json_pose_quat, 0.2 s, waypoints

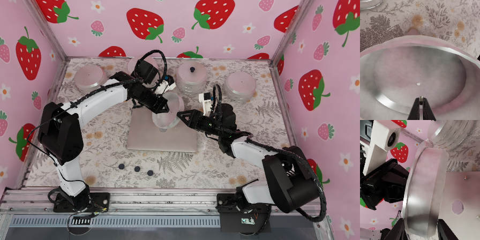R 294 -68 163, 47 85 -24, 27 -40 -88, 42. L 334 -4 146, 8 -57 -82, -70 -62 36, 6. Camera -144 -49 891, 50 -1 -87, 0 -100 2
{"right": {"position": [0.294, -0.068, 0.163], "rotation": [0.549, -0.786, 0.022, -0.281], "gripper": 0.042}, "left": {"position": [0.334, -0.004, 0.146], "rotation": [0.261, 0.887, -0.351, 0.146], "gripper": 0.006}}

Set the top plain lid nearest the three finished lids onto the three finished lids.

{"right": {"position": [0.294, -0.069, 0.164], "rotation": [0.550, -0.787, 0.022, -0.277], "gripper": 0.027}, "left": {"position": [0.340, -0.011, 0.135], "rotation": [0.260, 0.887, -0.356, 0.140], "gripper": 0.004}}
